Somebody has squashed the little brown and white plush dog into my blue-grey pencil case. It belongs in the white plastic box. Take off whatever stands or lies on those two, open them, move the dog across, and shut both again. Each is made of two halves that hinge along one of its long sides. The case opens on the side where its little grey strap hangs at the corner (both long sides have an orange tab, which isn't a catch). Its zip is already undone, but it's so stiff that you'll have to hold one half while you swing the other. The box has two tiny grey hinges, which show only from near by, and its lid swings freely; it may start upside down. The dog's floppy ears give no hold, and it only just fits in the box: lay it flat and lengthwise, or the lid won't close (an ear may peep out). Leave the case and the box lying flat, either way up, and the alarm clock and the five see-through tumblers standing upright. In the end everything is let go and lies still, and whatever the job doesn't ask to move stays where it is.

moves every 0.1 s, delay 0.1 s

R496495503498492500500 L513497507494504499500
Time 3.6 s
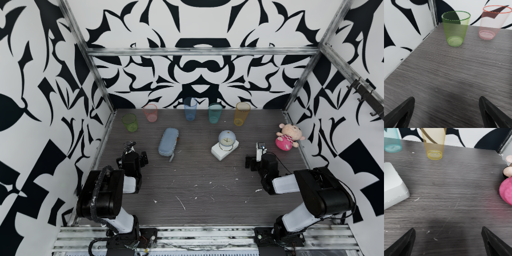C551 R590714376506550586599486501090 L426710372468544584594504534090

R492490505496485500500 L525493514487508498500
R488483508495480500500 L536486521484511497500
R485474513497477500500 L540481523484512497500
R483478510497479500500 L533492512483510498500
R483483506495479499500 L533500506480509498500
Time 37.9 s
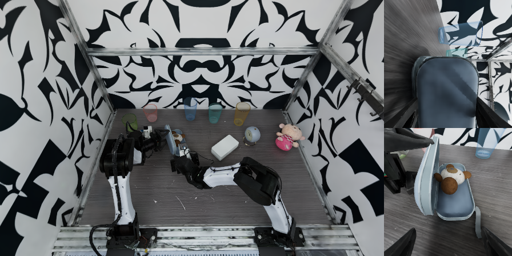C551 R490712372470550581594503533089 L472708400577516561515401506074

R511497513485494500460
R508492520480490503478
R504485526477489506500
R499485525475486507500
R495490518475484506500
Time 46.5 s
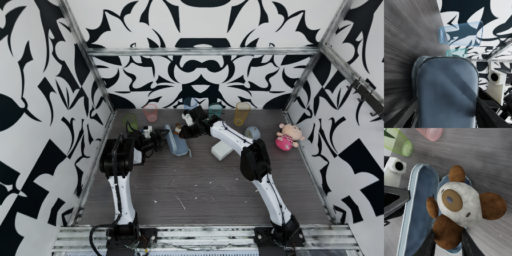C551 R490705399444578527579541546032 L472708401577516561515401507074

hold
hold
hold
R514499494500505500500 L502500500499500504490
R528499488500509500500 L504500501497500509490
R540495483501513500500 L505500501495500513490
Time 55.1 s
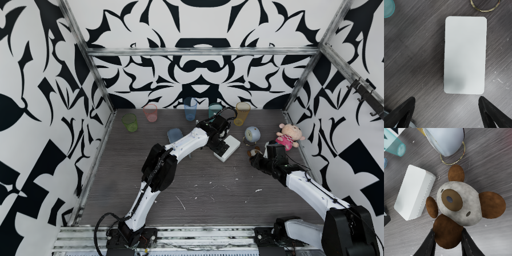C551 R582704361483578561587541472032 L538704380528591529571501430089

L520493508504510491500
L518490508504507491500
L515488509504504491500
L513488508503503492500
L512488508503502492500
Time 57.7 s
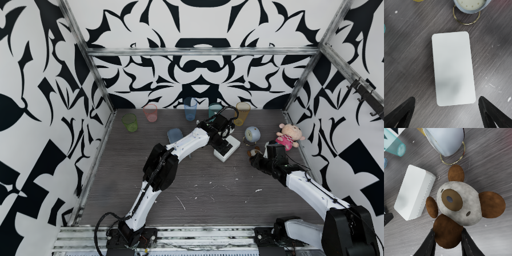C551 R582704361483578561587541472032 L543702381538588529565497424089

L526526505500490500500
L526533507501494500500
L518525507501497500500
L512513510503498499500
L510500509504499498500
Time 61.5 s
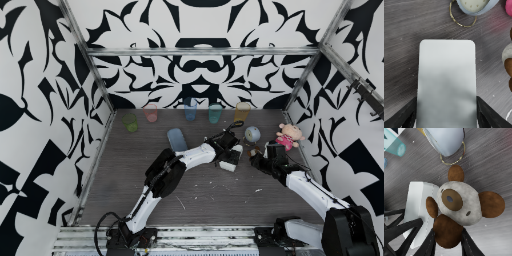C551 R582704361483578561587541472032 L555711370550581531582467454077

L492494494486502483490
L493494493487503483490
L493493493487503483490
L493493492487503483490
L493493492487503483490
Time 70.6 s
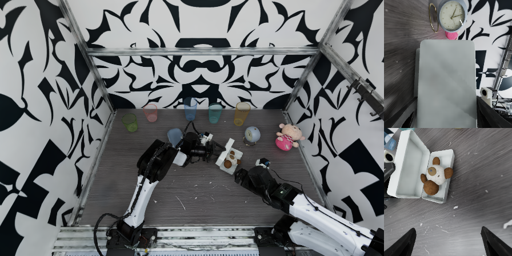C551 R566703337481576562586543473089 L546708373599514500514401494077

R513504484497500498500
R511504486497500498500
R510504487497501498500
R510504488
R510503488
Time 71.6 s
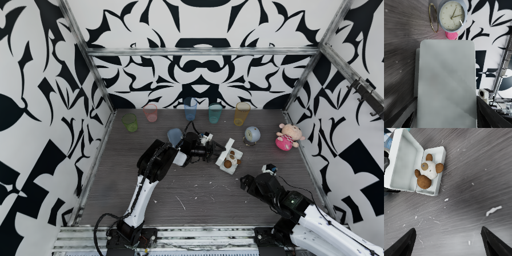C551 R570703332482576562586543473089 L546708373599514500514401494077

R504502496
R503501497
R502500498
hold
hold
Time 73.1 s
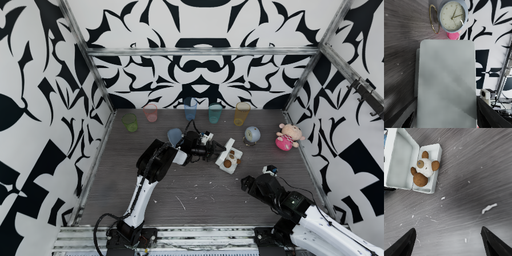C551 R572704331483578561587541472089 L546708374598521501521403489077

L507501491511499522490
L506502491512500523490
L504503491512500523490
L503503491512500523490
L502504491511500523490
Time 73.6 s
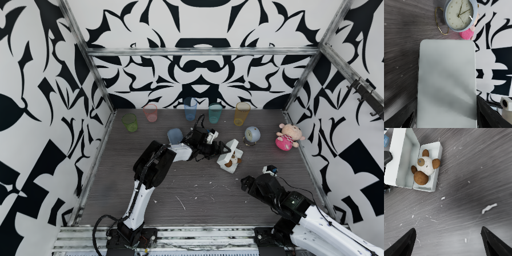C551 R572704331483578561587541472089 L550708372589544506545414475077

L502505491511500524490
L501505490511499524490
L500506490511499524490
L498506490511499525490
L497507490511499525490
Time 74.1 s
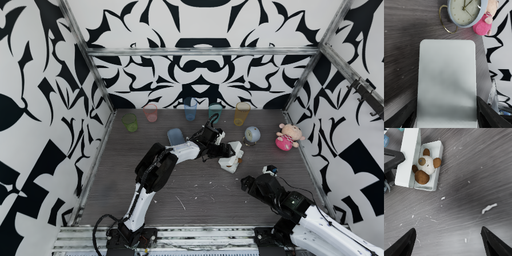C551 R572704331483578561587541472089 L553709371575564515564433463077

L497508491511499525490
L496508492511499524490
L497509494511499524490
L496513495511499525490
L495518496511499526490
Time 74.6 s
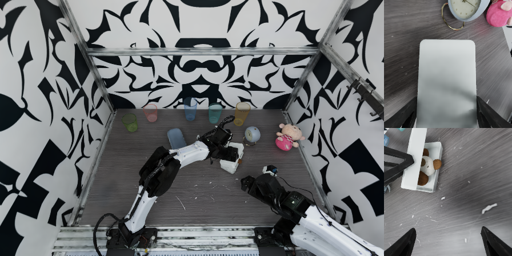C551 R572704331483578561587541472089 L556707368558578525578457455077

L494523496511499526490
L492524496511498527490
L492522496511498527490
L491519497509498524490
L490516497508498521490
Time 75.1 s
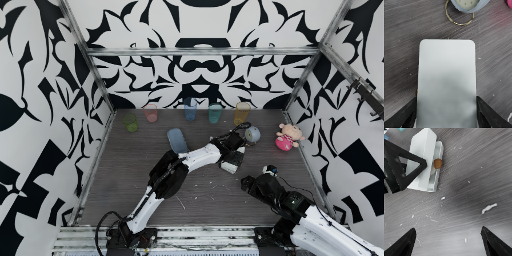C551 R572704331483578561587541472089 L558711367537585537585484450077

L488514498505498515490
L487512498503498511490
L489511498501499509490
L491511498501499507490
L492510497500499506490
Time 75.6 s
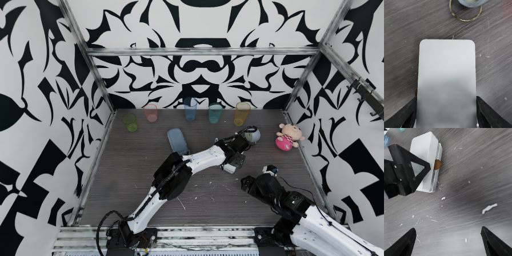C551 R572704331483577561587541472089 L557711367529586541587494451077

L493510497500499506490
L494510497500500505514
L496509497500500504513
L498505497500500502510
L499504497
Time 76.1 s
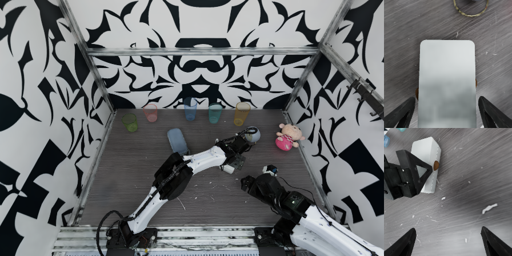C551 R571704331483577561587541472089 L556713367526587542587498451089

L499504498
L498504499
L494488491
L489472484
L487452480
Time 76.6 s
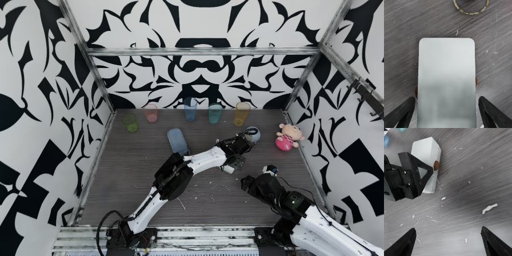C551 R571704331483577561587541472089 L554714365523588540587500451089

L489427481
L494430490502499495500
L497446497503498495500
L497468499502498496500
L496482499
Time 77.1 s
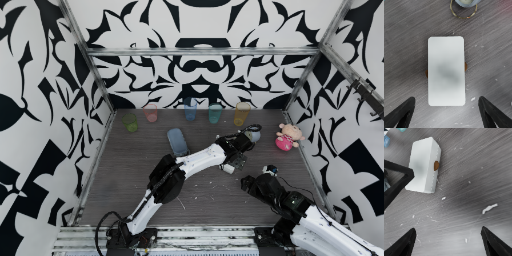C551 R571704331483577561587541472089 L552700361523589540586500450089

L498483499500498497500
L500482500501498496500
L501482501501499496500
L502481502502499496500
L502484502502500496500
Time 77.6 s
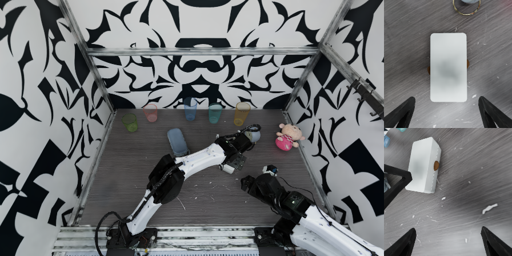C551 R571704331483577561587541472089 L551699360523589540587500451089

L502490502501500497500
L501497501
L501503501
L501504501
L501504501
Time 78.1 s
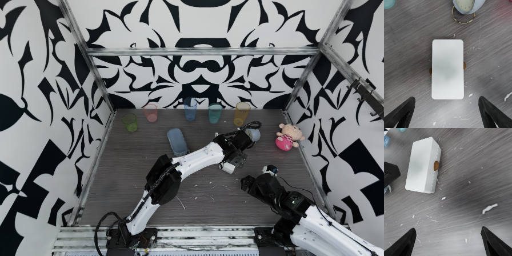C551 R571704331483577561587541472089 L552695361525588541587498451089

L501504501
L501504500
L502504500
L502504500
L501504500
L501503500
L501504500
L501504500
L500504500
L500504500
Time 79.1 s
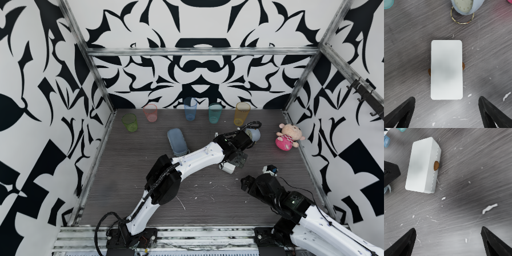C551 R571704331483577561586541472089 L552695361526587541587498451089

L500504500
L499504500
L499504500
L499504500
L500504499
L500503499
L499502500
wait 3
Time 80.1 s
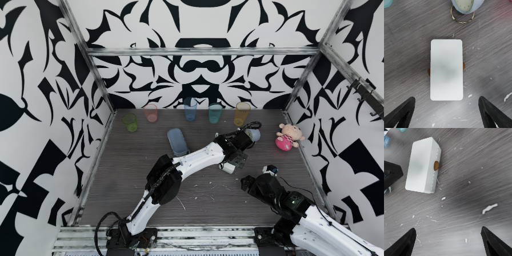C551 R571704331483577561586541472089 L552696361525588541587498451089

hold
hold
hold
hold
hold
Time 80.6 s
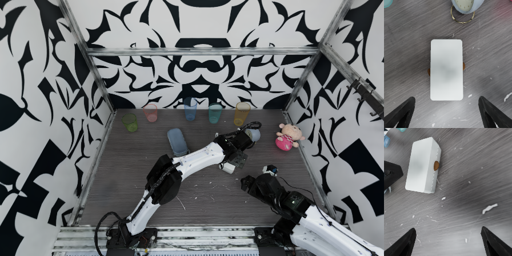C551 R571704331483577561586541472089 L552696361525588541587498451089

done
